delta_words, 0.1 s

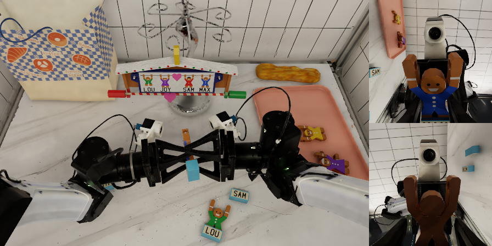R 21 524 262, -99 11 2, 10 99 -8, 64. L 8 527 262, 99 -3 15, -4 -100 6, 32. Camera 714, 1 83 56, 100 -1 0

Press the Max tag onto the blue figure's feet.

R right 4 up 3 near 3 tipleft 1 open 1 L left 7 up 1 away 13 ccw 4 close 32
